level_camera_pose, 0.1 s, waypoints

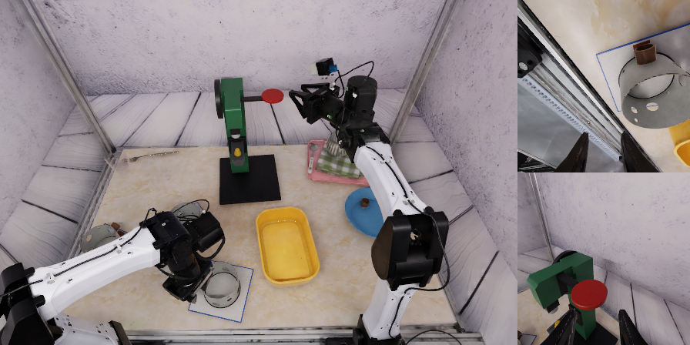R 99 452 667, -67 4 74, 75 0 67, 39. L -165 737 248, 9 98 -16, 53 9 85, 30. Camera 875, -1 76 65, 100 2 0
R525613417433504574575500567039 L459684312509598484553509585030

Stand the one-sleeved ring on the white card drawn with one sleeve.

R525613417433503575575500567040 L458682312510599486552507585030
